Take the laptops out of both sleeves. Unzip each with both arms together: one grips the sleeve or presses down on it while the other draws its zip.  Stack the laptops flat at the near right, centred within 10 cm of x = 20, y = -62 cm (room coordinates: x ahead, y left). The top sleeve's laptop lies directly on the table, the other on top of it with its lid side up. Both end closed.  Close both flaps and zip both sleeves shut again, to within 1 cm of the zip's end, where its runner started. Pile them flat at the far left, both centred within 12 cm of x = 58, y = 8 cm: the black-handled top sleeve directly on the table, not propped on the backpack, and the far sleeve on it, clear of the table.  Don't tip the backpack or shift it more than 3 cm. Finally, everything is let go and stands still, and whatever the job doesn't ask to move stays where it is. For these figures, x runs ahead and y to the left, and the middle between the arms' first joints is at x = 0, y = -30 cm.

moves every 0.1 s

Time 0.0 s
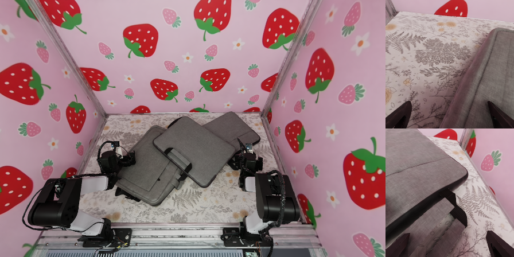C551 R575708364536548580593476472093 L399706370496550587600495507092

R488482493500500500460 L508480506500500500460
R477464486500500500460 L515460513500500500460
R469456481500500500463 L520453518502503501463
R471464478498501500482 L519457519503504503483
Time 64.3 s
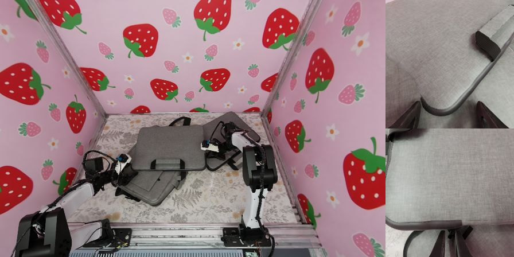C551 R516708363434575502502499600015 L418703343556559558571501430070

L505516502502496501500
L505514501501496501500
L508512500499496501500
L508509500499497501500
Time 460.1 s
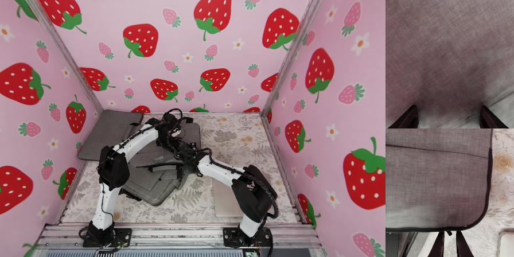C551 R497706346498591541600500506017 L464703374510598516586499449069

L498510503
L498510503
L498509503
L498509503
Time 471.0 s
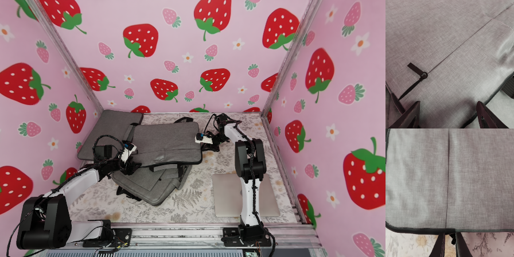C551 R508706374433574497493498600015 L419701353546571554581492441069

R501502495497500499500 L487479495514507497500
R500502497 L488480497513507498500
R500502499 L486480497513506498500
L488479497512505498500
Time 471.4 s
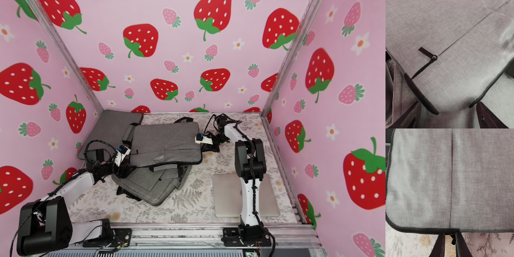C551 R508706373433574495493501600015 L413702350548568555580492440069

L493477499513506498500
L495475501513506499500
L495476502512506499500
R500500502 L495477502512505499500
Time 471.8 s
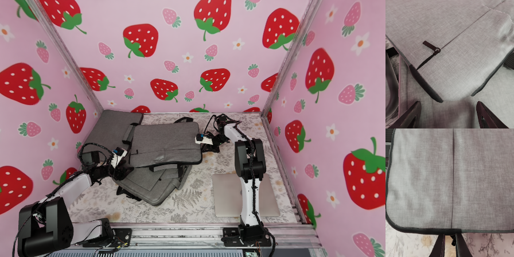C551 R508707372433574494493502600015 L410702348551566556578492439069

R500500502 L494477501512504499500
R500500502 L495478502512504499500
R500500502 L498477503511504500500
R500500502 L500477505511504500500
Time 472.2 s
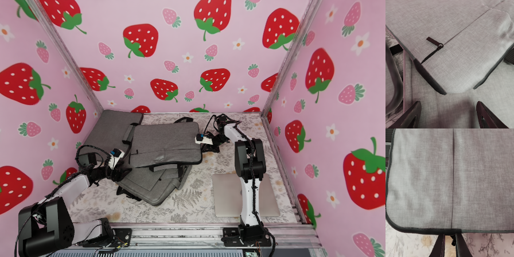C551 R508707372433574494493502600015 L408702347552564557578492438069

R500500502 L501477505510504501500
L501477506510504501500
L500477506510503501500
R500499502 L500477507510503500500
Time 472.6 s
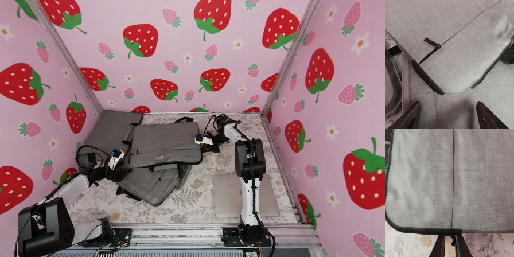C551 R508707372434575494493502600015 L409702347552564557577492437069

R500499502 L500479507509502500500
R500499502 L499485507507502500500
R500499502 L499490506505501501500
R500499502 L498493505503500501500
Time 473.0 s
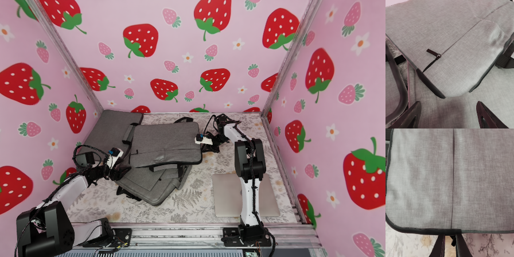C551 R508707372434575494493501600015 L409697348554560559576496435069

L499496504
L499497503
hold
hold
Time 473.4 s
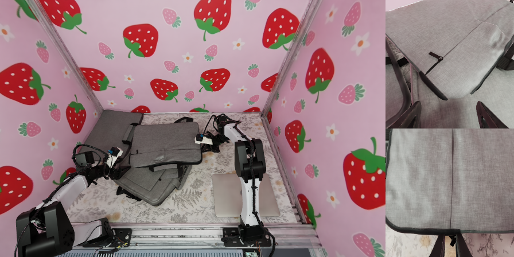C551 R508707373434575495493501600015 L409696348554559560576498435069

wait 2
L502508499
L504515498500498500500
L505516497
L506521495497497500500
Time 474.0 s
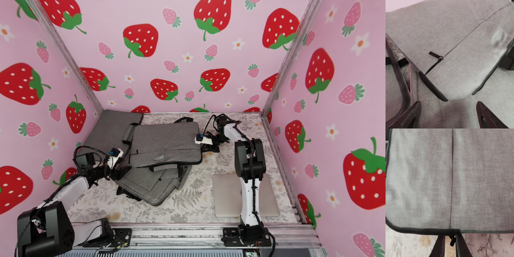C551 R508707373434575495493501600015 L409698349553558562576499435069

L506518497498497500500
L505519497498497500500
L504519497497497500500
L502516497497497500500
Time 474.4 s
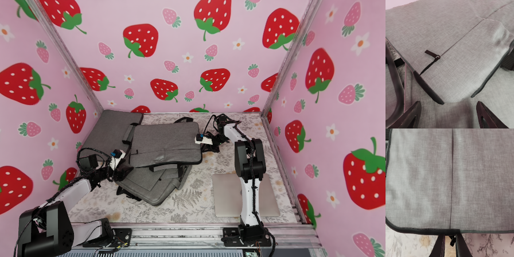C551 R508707373434575495493501600015 L411700349553557563577500436069

L503517497496498500500
L504520496495498500500
L505522495495498500500
L504521495495498500500
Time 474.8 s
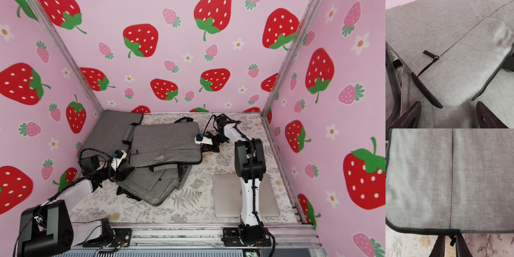C551 R508707373434575495493501600015 L412702349552556564577500436069

L502518495495498500500
L501515496495498500500
L501514495495498500500
L501515494495499500500
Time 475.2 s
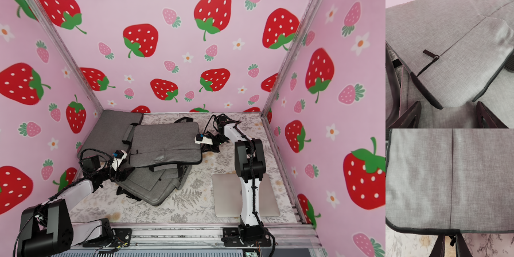C551 R508707373434575495493501600015 L412702349552556564578501437069

L501515494495499500500
L501513494495499500500
L501508496497499500500
L500503499
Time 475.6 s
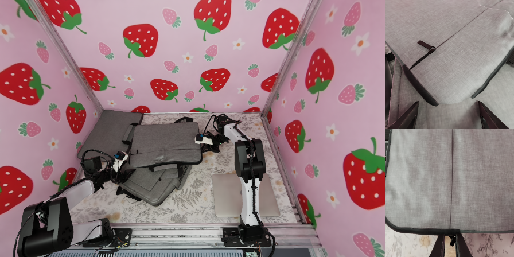C551 R508707373434575495493501600015 L412705348551559562578498438069

hold
hold
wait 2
L505499500
L509499500
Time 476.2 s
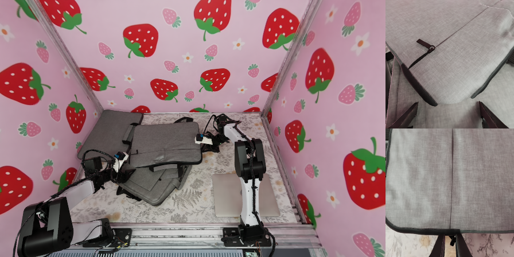C551 R508707373434575495493501600015 L413706348551559562578498438069

L511499500
L506498500
L504497501
L507496501
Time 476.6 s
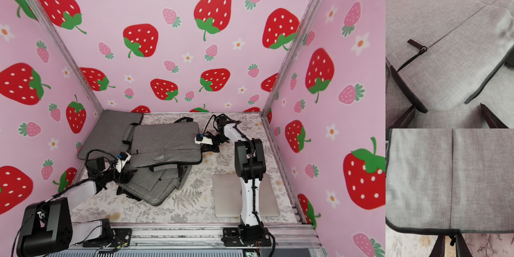C551 R508707373434575495493501600015 L415707348551560562579497438069

L509495500
L512495500
L512494499502502499500
L511494499502503498500
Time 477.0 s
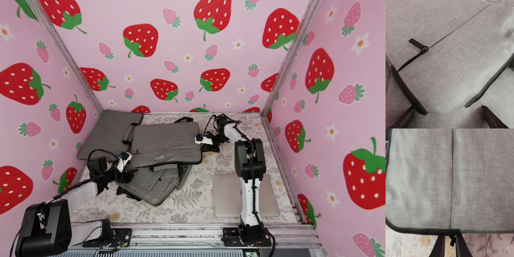C551 R508707373434575495493501600015 L415707348547562563581499441070

L510494498502504497500
L510494498502505497500
L510494498502505497500
L510494497502505498500
L510494498502505498500
L509494498502505498500
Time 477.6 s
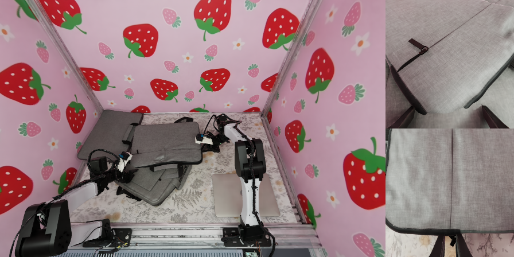C551 R509707373434575495494501600015 L416707348547562563581499441070

L508494498502504498500
R498499499 L507494498502504498500
R498499499 L507495499502504498500
R498499498 L506495500502503498500
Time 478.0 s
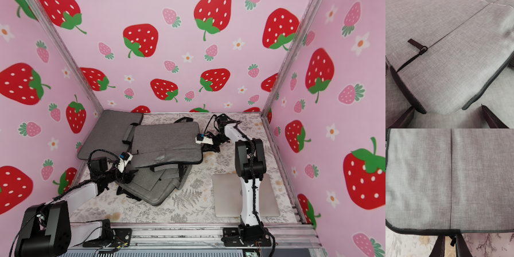C551 R509707373434575496494501600015 L416707348548562563580498441070

R498499499 L506495500502503498500
R498499498 L505495500502503498500
R498499499 L505495500502503498500
R498499499 L505495500502503498500
R498499499 L505495501502503498500
R498499499 L505495501502503498500
R498499499 L505495501502503498500
R498499499 L505495501502503498500
R498499499 L505495501502503498500
R498499499 L505495501502503498500
R498499499 L506493501502503498500
R498499499 L507490501502503498500
R498499499 L506486501503504499500
R498499499 L505482502504505501500
R498499498 L504478503506506503500
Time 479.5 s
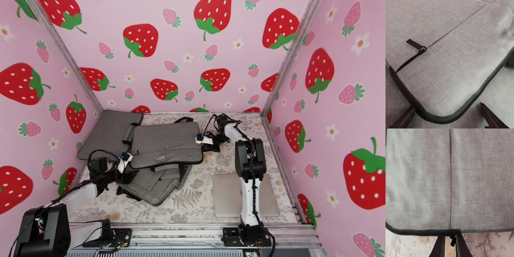C551 R509707373435576496494500600015 L417706347548562562580498440070

R498499498 L503474505508508504500
R497499498 L503478506507507504500
R497499498 L503484506506506502500
R497499498 L503489505504504501500
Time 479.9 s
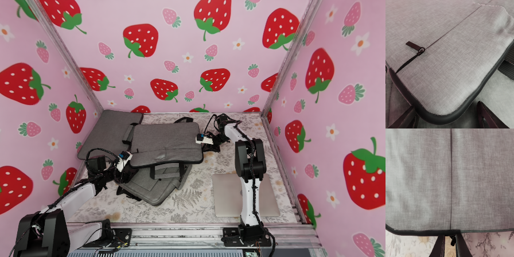C551 R510707373435576496494500600015 L417702347548562562578503437070

R497499498 L503490504504504500500
R497499498 L503490505504503500500
R497499498 L503490505504503500500
R497499498 L503490505503503500500
R497499498 L503490505503503500500
R497499498 L503490505503503500500
R497499498 L503490505504503500500
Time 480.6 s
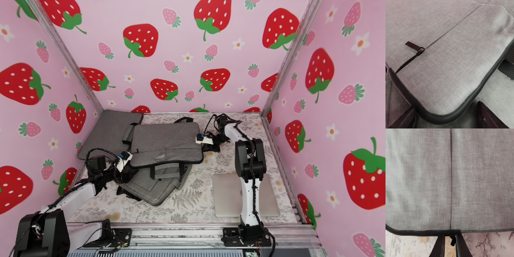C551 R510707373435576496494500600015 L417702347548562562577503437070

R497499498 L503490505504503500500
R497499498 L503490505504503499500
R497499498 L503490505504503499500
R497499498 L503496505502501498500
R497499498 L503502505501500496500
R497499498 L503502505501500496500
R497499498 L503507504500499495500
R497499498 L502508504499499495500
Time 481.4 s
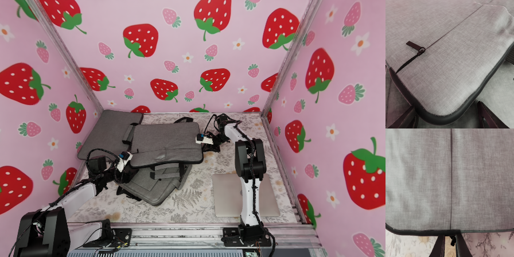C551 R510707373435576496494500600015 L417703347548561563578502438070

R497499498 L502509503499499495500
R497499498 L499506502499499495500
R497499498 L497503501501500496500
R497499498 L494502501501500496500
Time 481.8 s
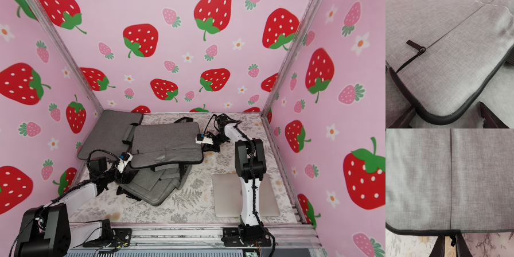C551 R510707373435576496494500600015 L417706347550561562579499438070

R497499498 L493500501
R497499498 L492499502
R497499498 L492499502
R497499498 L492501502
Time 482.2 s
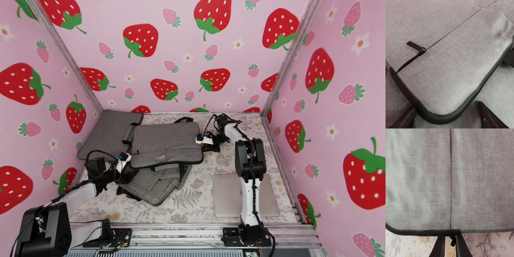C551 R510707373435576496494500600015 L417705347552558562578497437070

R497499498 L492501503
R497499498 L492501503
R497499498 L492501503
R497499498 L492501503
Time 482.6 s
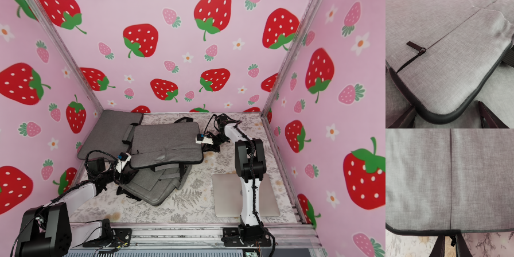C551 R510707373435576496494500600015 L417705346553558562577497437070

R497499498 L492502503499498502500
R497499498 L493502503499497502500
R497499498 L493502504499497502500
R498499498 L494502503499497502500
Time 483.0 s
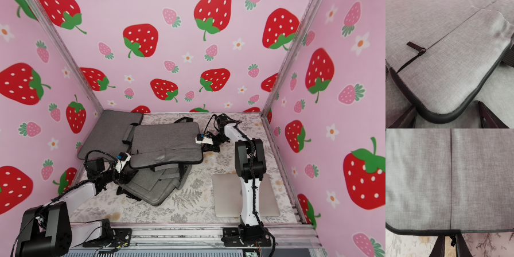C551 R509707373435576496494500600015 L416705347553558562577497437070

R498499499 L495502503499497502500
L496502502499498502500
L496502501500498502500
L497502501
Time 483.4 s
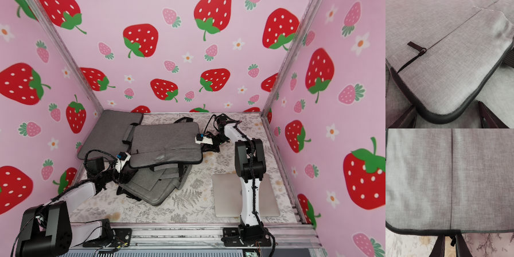C551 R509707373434575495493501600015 L416705347552559562578497437070

L497502501
L498501500
hold
R502501501
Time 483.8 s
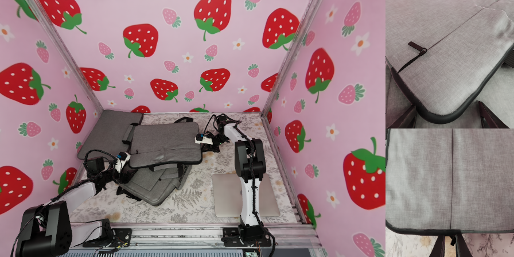C551 R508707373433574495493501600015 L415705347551559562578498438070

R502501501
R502501501
R502501501
R502502501
R502502501 L503498500
R502502501 L506497500
R502501501 L508493501501501501500
R502501501 L510489501502502502500
R502501501 L510484500505506505500
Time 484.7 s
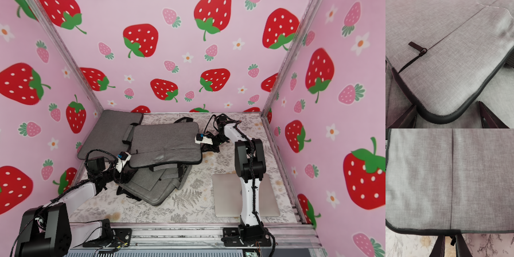C551 R508707373433574495493501600015 L415705347549561563579500439070

R502501501 L510480500507509506500
R502501501 L508477501510513509500
R502501500 L508475502512516512500
L507476501514519514500
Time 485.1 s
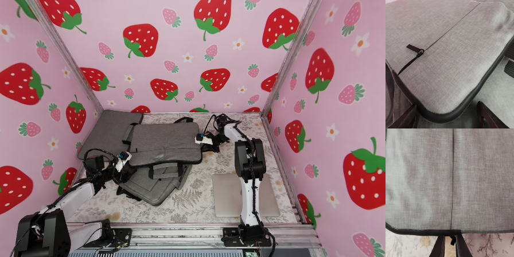C551 R508707373433574495493501600015 L415701347547561563574512434070

L506477500516521516500
L507482499512517511500
L508487498508513506500
L509489498505509501500
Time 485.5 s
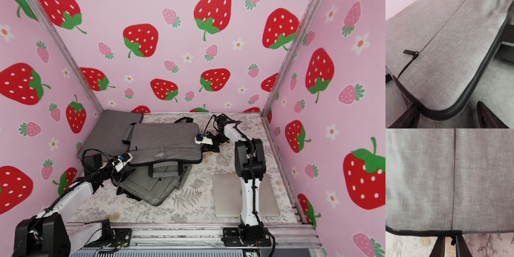C551 R508707373434575495493501600015 L414698348546562564564527428070

L509490499504507499500
L509489500503506498500
L509489500503506498500
L509489500503505498500
